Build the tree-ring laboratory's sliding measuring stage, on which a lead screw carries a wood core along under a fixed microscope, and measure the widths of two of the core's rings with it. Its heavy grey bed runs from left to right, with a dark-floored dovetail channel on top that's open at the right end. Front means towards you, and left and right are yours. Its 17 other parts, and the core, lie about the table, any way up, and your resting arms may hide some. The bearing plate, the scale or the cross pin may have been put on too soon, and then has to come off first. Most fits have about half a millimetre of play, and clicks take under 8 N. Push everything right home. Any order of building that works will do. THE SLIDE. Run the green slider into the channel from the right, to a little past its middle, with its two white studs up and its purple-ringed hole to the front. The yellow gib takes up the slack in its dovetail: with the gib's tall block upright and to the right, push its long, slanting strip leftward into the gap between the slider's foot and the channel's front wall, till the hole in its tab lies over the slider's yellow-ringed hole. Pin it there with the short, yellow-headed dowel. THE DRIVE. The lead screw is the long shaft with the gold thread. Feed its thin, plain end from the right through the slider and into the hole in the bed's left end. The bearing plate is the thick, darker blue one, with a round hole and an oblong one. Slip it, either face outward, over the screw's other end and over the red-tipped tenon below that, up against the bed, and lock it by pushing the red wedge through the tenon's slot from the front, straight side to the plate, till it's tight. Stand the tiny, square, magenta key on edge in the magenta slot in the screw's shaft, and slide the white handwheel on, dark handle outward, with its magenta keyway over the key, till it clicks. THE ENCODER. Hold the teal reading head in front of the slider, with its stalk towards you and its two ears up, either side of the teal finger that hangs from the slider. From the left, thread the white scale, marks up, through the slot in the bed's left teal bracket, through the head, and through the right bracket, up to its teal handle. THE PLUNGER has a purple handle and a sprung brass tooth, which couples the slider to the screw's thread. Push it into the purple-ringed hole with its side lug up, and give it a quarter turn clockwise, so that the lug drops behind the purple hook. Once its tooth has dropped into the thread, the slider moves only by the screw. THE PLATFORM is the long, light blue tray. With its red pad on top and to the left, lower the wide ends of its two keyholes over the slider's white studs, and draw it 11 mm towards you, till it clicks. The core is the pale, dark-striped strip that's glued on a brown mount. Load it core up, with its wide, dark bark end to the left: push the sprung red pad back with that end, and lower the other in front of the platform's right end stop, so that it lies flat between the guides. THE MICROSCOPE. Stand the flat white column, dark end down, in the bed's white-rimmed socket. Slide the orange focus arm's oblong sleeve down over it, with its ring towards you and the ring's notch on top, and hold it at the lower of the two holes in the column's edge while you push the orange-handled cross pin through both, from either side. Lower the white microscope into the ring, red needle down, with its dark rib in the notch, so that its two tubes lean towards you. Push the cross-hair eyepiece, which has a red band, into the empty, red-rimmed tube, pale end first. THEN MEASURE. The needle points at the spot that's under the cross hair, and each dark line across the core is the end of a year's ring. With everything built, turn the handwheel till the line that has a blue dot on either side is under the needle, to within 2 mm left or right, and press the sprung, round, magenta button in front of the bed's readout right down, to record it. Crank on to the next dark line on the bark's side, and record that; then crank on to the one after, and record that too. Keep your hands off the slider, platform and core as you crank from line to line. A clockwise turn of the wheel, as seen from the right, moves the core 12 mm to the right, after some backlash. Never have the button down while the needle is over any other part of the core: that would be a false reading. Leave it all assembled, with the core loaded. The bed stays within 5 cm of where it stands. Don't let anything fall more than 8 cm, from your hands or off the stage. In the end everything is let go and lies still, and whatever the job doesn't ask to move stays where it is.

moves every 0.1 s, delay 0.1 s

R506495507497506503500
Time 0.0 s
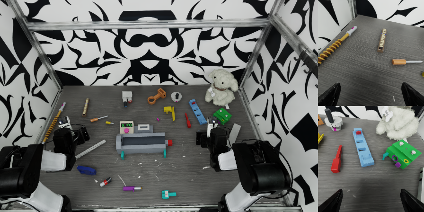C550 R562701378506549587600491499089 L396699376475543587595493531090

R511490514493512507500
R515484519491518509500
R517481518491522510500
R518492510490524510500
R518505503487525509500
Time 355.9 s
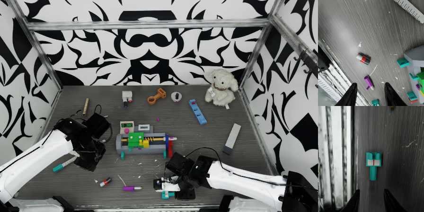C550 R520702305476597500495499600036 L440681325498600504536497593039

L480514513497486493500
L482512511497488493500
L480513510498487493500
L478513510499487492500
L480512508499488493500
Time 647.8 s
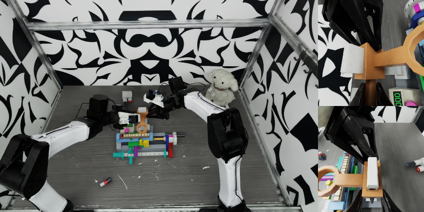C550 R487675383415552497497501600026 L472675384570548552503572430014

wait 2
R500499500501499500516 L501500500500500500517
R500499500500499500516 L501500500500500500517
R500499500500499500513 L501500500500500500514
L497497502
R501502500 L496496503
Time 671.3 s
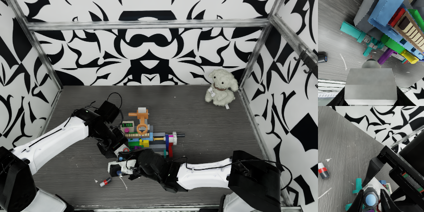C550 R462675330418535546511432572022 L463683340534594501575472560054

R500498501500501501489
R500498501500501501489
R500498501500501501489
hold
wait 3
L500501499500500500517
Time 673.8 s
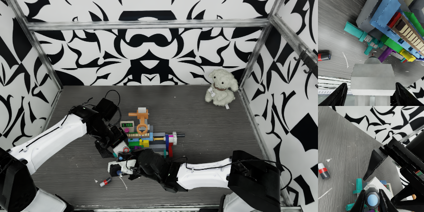C550 R462675330418535546512432572020 L461679341534594501574472561069

L480471511509505493500
L478469515512508491500
L479471518517510489461
L482473518521511488461
L489482514523512489479
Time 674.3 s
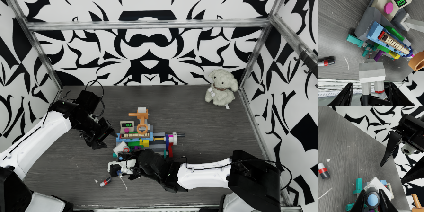C550 R462675330418535546512432572020 L453671345541591509573461557052

L493493511524513490500
R500499500 L496500510525513491500
R501498501 L496499513527512492500
R503490504500502501490 L496496515530511493500
R504481507499504502490 L496493516531511493500
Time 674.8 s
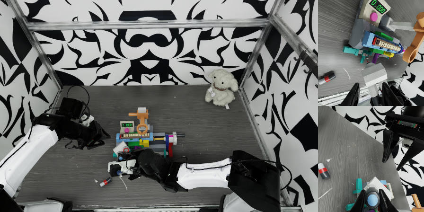C550 R462675330418535546512432572020 L447672347554580525572441535031

R507470511499507503490 L496492515532511494500
R510460515499509505490 L496492514532511495500
R512457517499511505490 L499490513526509497500
R513461517498511504490 L501487512519507498500
R514466516497511502490 L502485512513505499500
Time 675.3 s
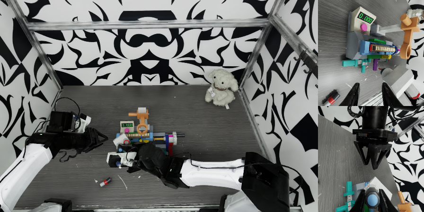C550 R463662334420529553522433571020 L445674348561568541571430511031

R515469516496511501490 L501488510509503499500
R515468516496512501490 L500490508507502499500
R516467516496512502490 L500491507506501499500
R516467516496512502490 L500492506505501500500
R518468516496512502490 L500494504504501500500
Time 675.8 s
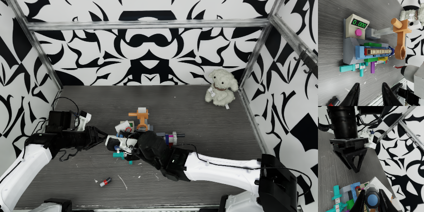C550 R466648340426527562535436569020 L445672350563565544570429504031

R520477518496515504490 L500495503
R523485519496518505490 L500496502
R525496520495520506490 L500497501
R525500520495521507490 L500498501
R522499518496518507490 L500498500
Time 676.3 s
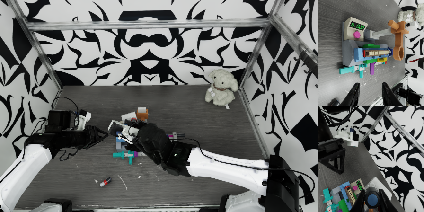C550 R471641347437525574551442563020 L445671350563564545570429502031

R520501516497516506490 L500498500
R517503514497514505490
R514505512498513504490
R512506510498511504490
R509510508499508502490
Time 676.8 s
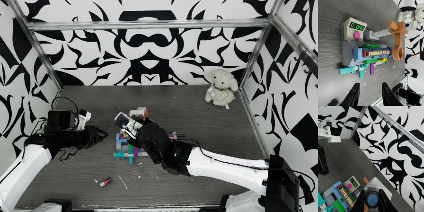C550 R476640351448522583565448555020 L445671350563563545570429501031

R506514506499506501490
R505519504499504499490
R504519504498503498490
R503516503498502498490
R503512502499502498490
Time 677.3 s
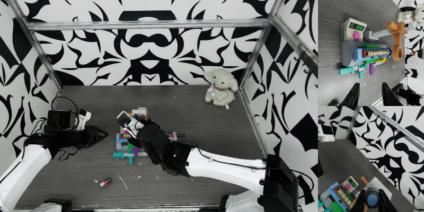C550 R477641353452521585569450552020 L445671351563563545570429501031

R503511502
R503512502499502498490
R503513502498501497490
R503512502498501497490
R502508501
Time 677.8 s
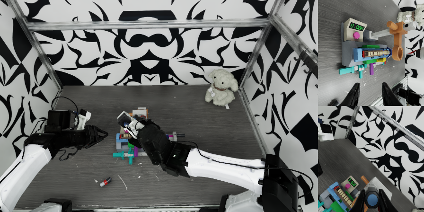C550 R478642353453521585570450551020 L445671351563563545570429501031

R501506500
R501504499
R501504499
R501503500
R500502500
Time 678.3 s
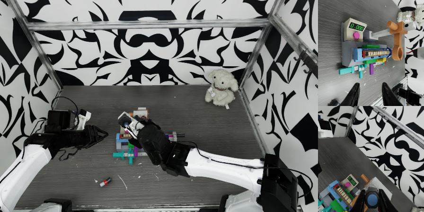C550 R478644353453522586570450551020 L445671351563563545570429501031

hold
hold
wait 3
R499504500
R499510499
R499516499501500501490
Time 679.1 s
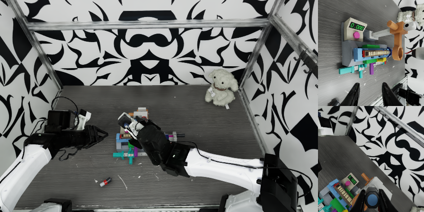C550 R478645353454524585569449552020 L445671350563563545570429501031

R499516499
R498508500502500503490
R497501500502500504490
R497497500503500505490
R497500500503500505490
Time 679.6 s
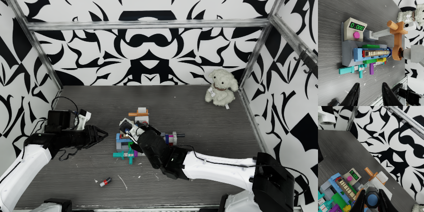C550 R478652353454525585568448552020 L445671350563563545570429501031

R498501500502500504490
R498502500502500503490
R498500500502500503490
R498500500502500503490
R499499500502500503490
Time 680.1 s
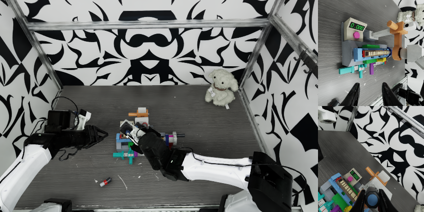C550 R478655353454524585569449552020 L445671350563563545570429501031

R499497499501500503490
R499495499501500503490
R499494499
R499494499
R499494499
R499495500
R499495500
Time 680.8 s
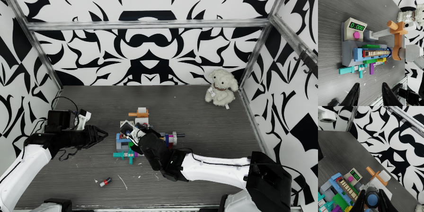C550 R478655353454524586569449551020 L445671350563563545570429501031

R500496500
R500498500
hold
hold
hold
